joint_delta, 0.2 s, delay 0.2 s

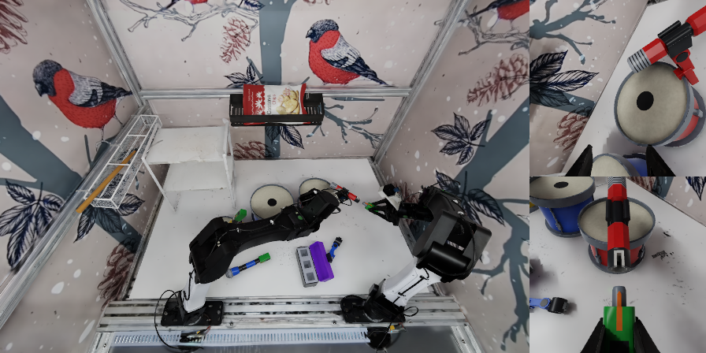R joints -36 99 71 -65 -57 -95, 321 -366 162, 46 70 -54, 83 -55 0, 24. L joints -63 114 90 -9 -38 31, 342 -137 222, 85 -31 -43, -53 -47 -71, 43. Camera -124 59 879, 65 -1 -76, -1 -100 0

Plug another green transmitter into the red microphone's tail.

R500500500502500500476 L468570487675441764501
